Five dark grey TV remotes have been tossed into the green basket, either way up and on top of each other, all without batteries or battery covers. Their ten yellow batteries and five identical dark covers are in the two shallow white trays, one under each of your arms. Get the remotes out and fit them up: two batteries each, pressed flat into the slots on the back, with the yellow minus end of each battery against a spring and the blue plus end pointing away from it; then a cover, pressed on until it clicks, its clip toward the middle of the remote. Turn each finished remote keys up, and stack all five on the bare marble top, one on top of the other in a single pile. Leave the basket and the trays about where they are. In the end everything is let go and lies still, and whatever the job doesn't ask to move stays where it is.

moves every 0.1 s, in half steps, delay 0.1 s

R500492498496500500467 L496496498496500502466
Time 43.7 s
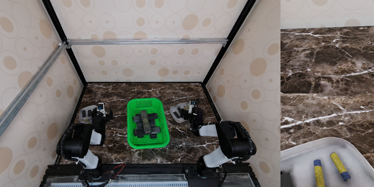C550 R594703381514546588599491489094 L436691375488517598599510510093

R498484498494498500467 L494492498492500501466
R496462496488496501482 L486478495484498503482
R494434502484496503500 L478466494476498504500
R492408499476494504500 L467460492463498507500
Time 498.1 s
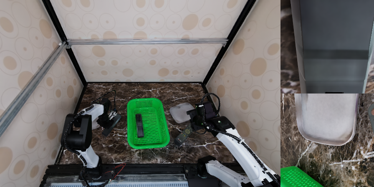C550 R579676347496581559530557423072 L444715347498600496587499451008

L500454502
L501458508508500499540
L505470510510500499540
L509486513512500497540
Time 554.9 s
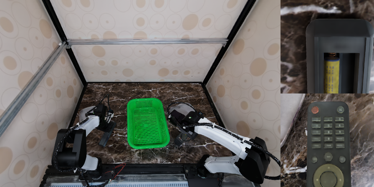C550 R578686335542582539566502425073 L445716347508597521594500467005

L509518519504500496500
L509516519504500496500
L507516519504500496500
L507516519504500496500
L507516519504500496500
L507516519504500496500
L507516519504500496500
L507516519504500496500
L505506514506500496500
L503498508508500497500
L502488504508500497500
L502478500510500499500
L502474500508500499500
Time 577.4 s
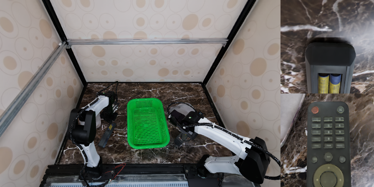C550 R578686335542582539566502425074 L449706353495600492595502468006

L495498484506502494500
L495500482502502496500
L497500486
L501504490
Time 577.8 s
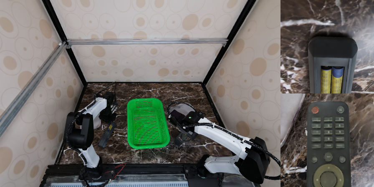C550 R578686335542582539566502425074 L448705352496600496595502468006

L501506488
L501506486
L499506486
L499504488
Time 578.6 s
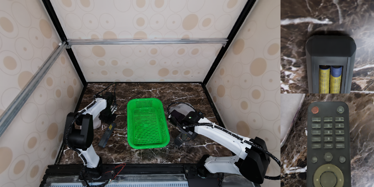C550 R578686335542582539566502425074 L448706351498600495595501467006

L500500496
L500500496
hold
hold
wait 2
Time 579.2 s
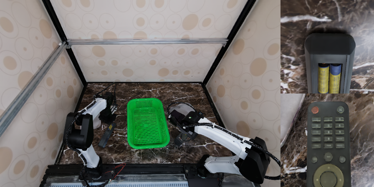C550 R578686335542582539566502425074 L448706351497600494595500467006

hold
L498510496512500497500
L495518492522502496500
L494526496522502496500
L497528516520502495500
L502534532512502497500
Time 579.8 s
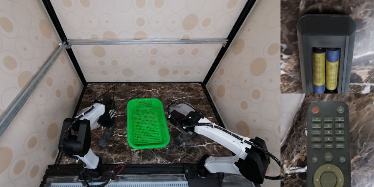C550 R578686335542582539566502425074 L447709346499600500594501467006

L502540528504502498500
L502538524
L501538516496500500500
L499530512
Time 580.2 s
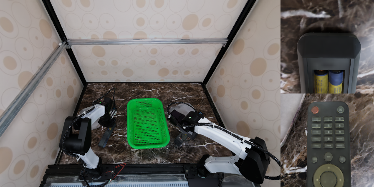C550 R578686335542582539566502425074 L448713348499600500594501467006

L499526512
L500528504494500500500
L498534498492500499500
L499536492488500501500
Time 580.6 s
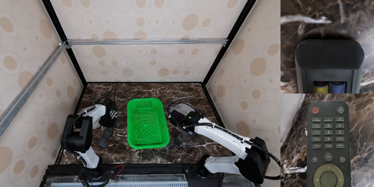C550 R578686335542582539566502425074 L448715348499600498594500467006

L498532494492500501500
L496532494490500501500
L497536490488500501500
L497540486486500501500
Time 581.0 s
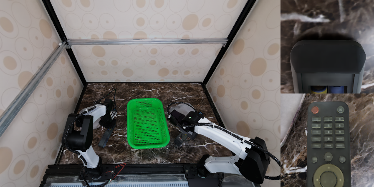C550 R578686335542582539566502425074 L448716348499600497594500467006

L495544482484500503500
L495546480484500503500
L495544482484500503500
L495544482484500503500
L495544482484500503500
L495544482484500501500
L495544482484500501500
L495544482484500501500
L495544482486500503500
L495544482486502503500
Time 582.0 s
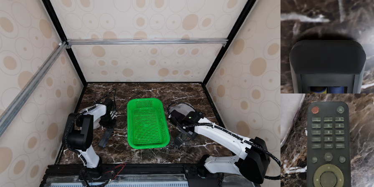C550 R578686335542582539566502425074 L448716348500600497594499467006

L495544482486502503500
L497528486490500501500
L497512490494500502500
L498496494498500502500
L498480498502500500500
L498476498
L498474502
L498468504
L497460508
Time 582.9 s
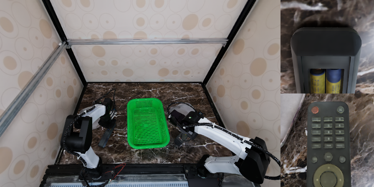C550 R578686335542582539566502425074 L447713346499600496594499467006

L488448523504494500500
L480444533506490500500
L460452547506478500534
L446462554504470500534
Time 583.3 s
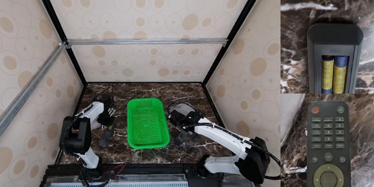C550 R578686335542582539566502425074 L445706350500600499596500471021

L459478543502476500519
L456494547498474500500
L452502549496470500500
L450500556498468500500
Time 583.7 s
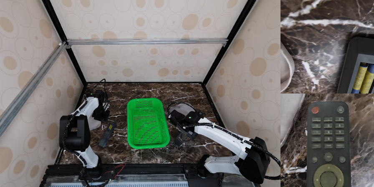C550 R578686335542582539566502425074 L437702356500600500599500484039

L441496562502464500500
L441496564502462500500
L448498558500466500500
L445500562500464500500
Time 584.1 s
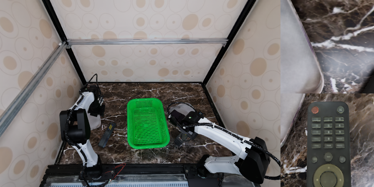C550 R578686335542582539566502425074 L428700366500600503600500502039

L443502560500462500500
L446502556500464500500
L448508550500466500500
L457512543498470500500
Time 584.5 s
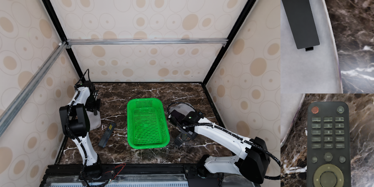C550 R578686335542582539566502425074 L420699374499600504598500518039

L461514539498474500500
L467516536498476500500
L472518528498480500500
L476522524498484500500
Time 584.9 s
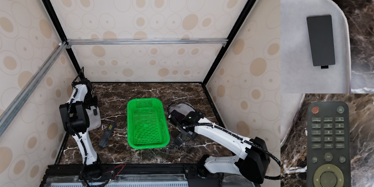C550 R578686335542582539566502425074 L415699379499600504596500528039

L480524523498486500500
L480524523498486500500
L482522521500488500500
L485524517500490500500
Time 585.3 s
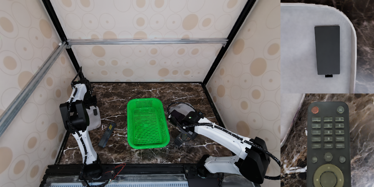C550 R578686335542582539566502425074 L413701381499600504594500533039

L489528515500492500500
L491526517
L491526517
L493524516
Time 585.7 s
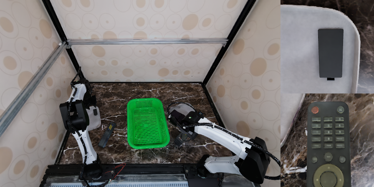C550 R578686335542582539566502425074 L412701381499600503594499534039

L493522516
L491520515
L491520515
L493518514
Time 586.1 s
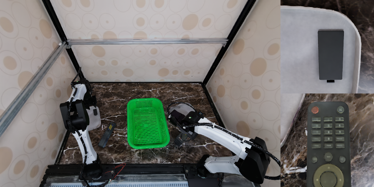C550 R578686335542582539566502425074 L412703381499600503594500535039

L495508512
L497498510
L498494506
L498496502
